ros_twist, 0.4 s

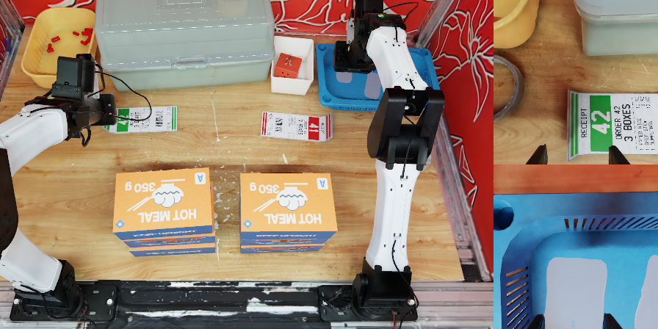R 574 -312 72, 41 -2 -91, -5 -100 0, 38. L 414 282 86, 61 6 -79, 9 -100 0, 42. Camera -128 -16 852, 47 -4 -88, -1 -100 5

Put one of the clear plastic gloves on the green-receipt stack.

right_twist: {linear: {x: -0.059, y: 0.024, z: 0.072}, angular: {x: -0.01, y: 0.02, z: 0.43}}
right_gripper: {position: 0.027}
left_twist: {linear: {x: 0.000, y: 0.000, z: 0.000}, angular: {x: 0.00, y: 0.00, z: 0.00}}
left_gripper: {position: 0.041}
